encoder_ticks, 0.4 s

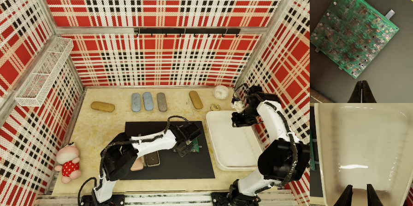R joints -12 92 86 -74 -2 -17, 314 -361 174, 16 2 -99, 9 -100 0, 20. L joints -61 113 87 -45 -9 -6, 238 -77 83, 27 -22 -94, -80 -59 -10, 3. Camera -128 80 895, 64 -3 -77, -2 -100 1
1906,3099,3021,1201,2020,1849,20,1354,3335,3040,1534,1946,1982,3

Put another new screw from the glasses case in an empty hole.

1906,3099,3021,1201,2020,1849,20,1393,3503,3326,1209,2019,2164,0
